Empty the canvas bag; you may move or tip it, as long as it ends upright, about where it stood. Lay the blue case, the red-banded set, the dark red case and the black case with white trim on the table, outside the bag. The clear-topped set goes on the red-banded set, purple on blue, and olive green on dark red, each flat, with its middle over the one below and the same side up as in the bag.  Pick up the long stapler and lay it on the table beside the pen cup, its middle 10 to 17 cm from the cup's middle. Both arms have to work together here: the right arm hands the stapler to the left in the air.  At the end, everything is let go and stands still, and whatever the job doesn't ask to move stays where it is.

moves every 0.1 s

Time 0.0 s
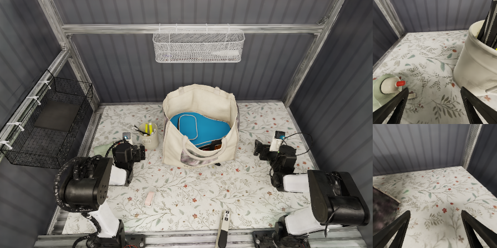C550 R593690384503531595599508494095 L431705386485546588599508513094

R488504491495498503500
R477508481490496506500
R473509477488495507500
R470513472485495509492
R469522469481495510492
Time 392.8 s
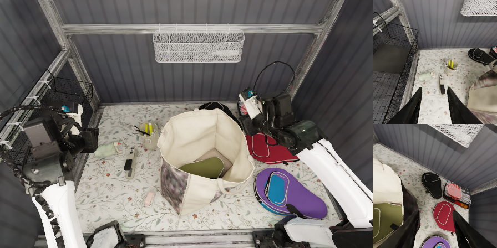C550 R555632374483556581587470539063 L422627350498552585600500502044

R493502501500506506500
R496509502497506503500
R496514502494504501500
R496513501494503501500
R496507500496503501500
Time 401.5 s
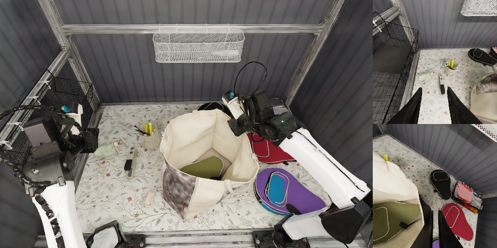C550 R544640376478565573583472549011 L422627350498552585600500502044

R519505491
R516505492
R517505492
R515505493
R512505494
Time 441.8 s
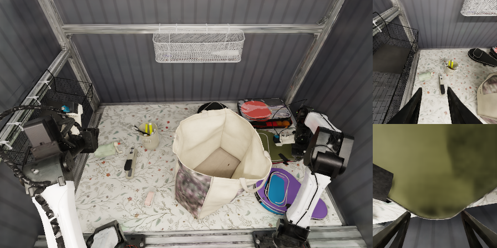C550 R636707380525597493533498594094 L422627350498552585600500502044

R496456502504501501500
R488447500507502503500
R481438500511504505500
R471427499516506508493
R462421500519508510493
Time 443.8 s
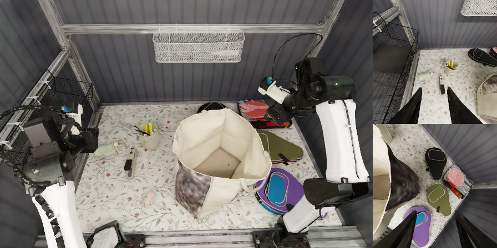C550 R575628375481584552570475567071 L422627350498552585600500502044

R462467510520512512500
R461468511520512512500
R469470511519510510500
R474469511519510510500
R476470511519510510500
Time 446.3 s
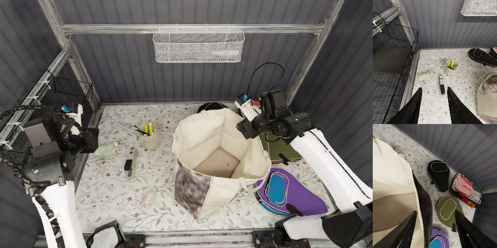C550 R556644375479572566580474554071 L422627350498552585600500502044

R497487506508502504500
R497485506508502504500
R497484506508501505500
R496483506508501505500
R497483505508501504500
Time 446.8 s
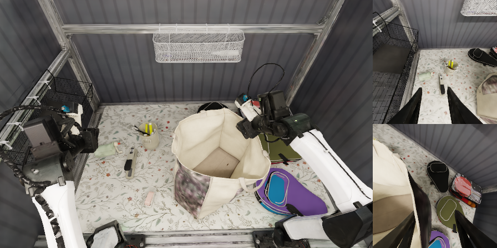C550 R556644376479570568581474552071 L422627350498552585600500502044

R497486504507500503500
R499491502504500502500
R500496502
hold
hold
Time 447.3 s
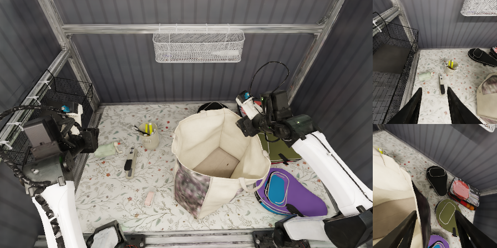C550 R555641377477566572582473551071 L422627350498552585600500502044

hold
R501501501500500499460
R501501501500500499460
R500501500500500500460
R501501500500500500468
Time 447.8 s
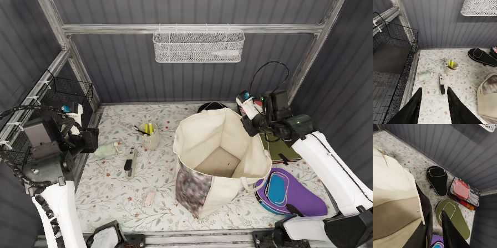C550 R555641377478566572582473550017 L422627350498552585600500502044

R500501500500500500477
R499502499499500500490
R499502499499500500490
R499502499499500500490
R500496502499506500490
R501491504499512500490
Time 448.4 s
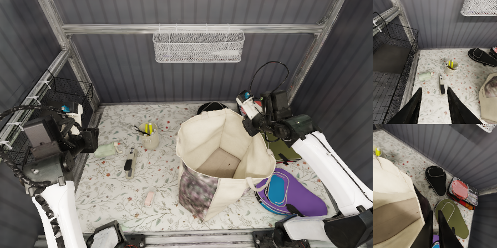C550 R555640377479566572583472549011 L422627350498552585600500502044

R501489506499517501490
R503489507500521501490
R506489508501523501490
R508490508502524501490
R509490509502525501490
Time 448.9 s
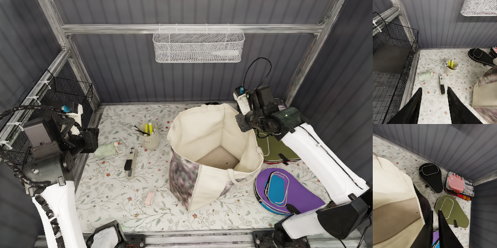C550 R554640380496568573591472531011 L422627350498552585600500502044

R509491508503525501490
R509491508503526501490
R509491507503526501490
R510491507503525501490
R510492506503525501490
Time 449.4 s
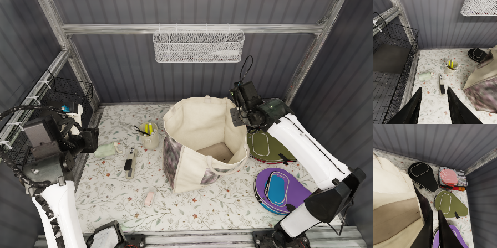C550 R554640383515568572596472506011 L422627350498552585600500502044

R510495505504523500490
R509497504504521500490
R509500502503518500490
R509502501502515499490
R508502500502511499490
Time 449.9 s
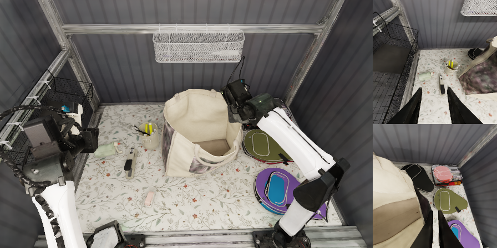C550 R556640385528567569595474486011 L422627350498552585600500502044

R507502499501508498490
R506503499500506498490
R505502500500505497490
R504502500499504497490
R503502500499503497490
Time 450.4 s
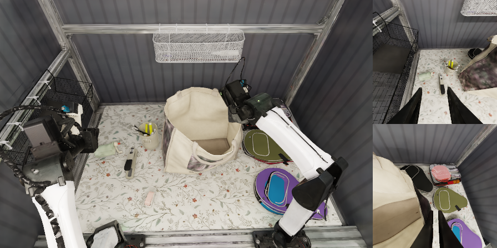C550 R556640385531566568595475482011 L422627350498552585600500502044

R503502500499502497490
R503502500500502497490
R503502500499502497490
R503502500499502497490
R504502500
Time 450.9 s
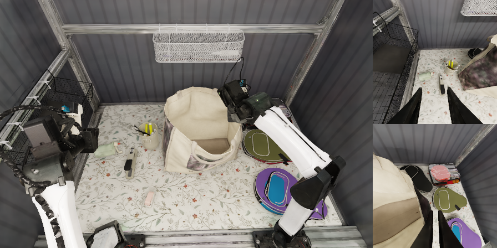C550 R556640385533566567594474480011 L422627350498552585600500502044

R504502500
R503502499
R502502499
R501502499
R501502499
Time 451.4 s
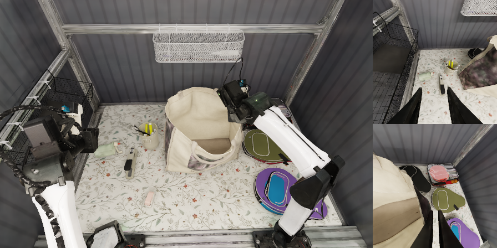C550 R557640385535565567594472479011 L422627350498552585600500502044

R500502499
R499502499
R499502499
R499502499
hold
R499502499
R499502499
R500502499499499500540
R500502499499499500540
R499500500500499501535
R499497500501499501507
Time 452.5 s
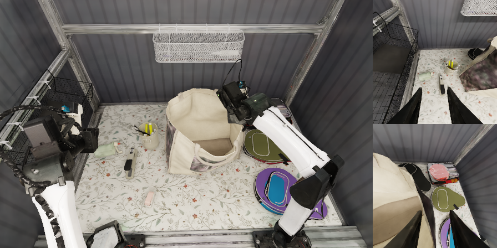C550 R557642385535566566594471480054 L422627350498552585600500502044

R499496501
R499496501
R500496501
R500496501
R500481501507499500500
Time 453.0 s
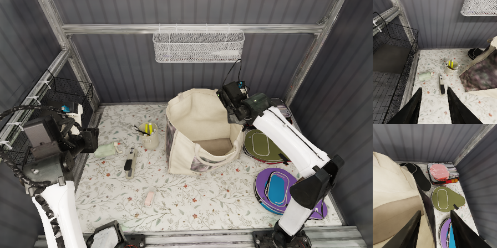C550 R557642385535567566594471481055 L422627350498552585600500502044

R499467501512497499500
R500454501516496498500
R502444501520496498500
R502444501520497497500
R502448502519498497500
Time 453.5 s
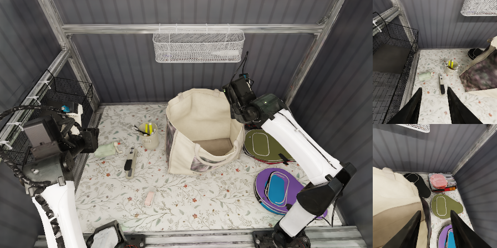C550 R557631385531557576594472482055 L422627350498552585600500502044

R506458501515498498500
R510465499512498500500
R523474493508498503500
R533481488505497505500
R540489485502496507500
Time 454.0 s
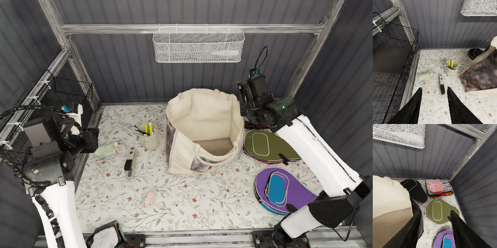C550 R565622382529550582595473483055 L422627350498552585600500502044

R537492483500494509500
R527495486500493509500
R523500486499492509500
R522505484499491509500
R518504486499492508500
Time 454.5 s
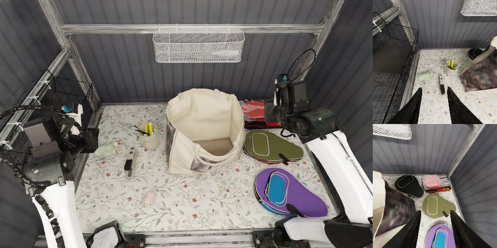C550 R581623374522555580597481487055 L422627350498552585600500502044

R518503484500492508500
R518504483500491508500
R515506486500492506500
R515505485501492507500
R516506484501490507500
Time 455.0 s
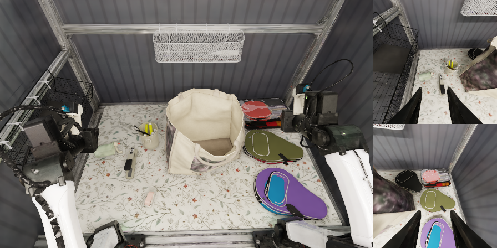C550 R592627366514559579599489491055 L422627350498552585600500502044

R514505487501492506500
R513504486501491506500
R508504487501489506500
R512507486499491506500
R503504491500491504500
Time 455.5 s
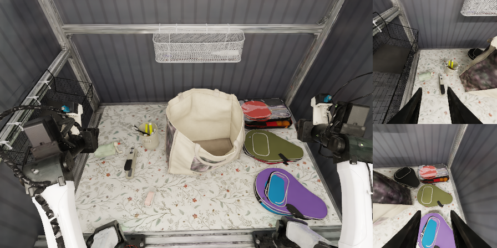C550 R603631359509562578600495492055 L422627350498552585600500502044

R498502493500490504500
R499502494501491503500
R503502493501493503500
R502502494501494503500
R499500495501494503500
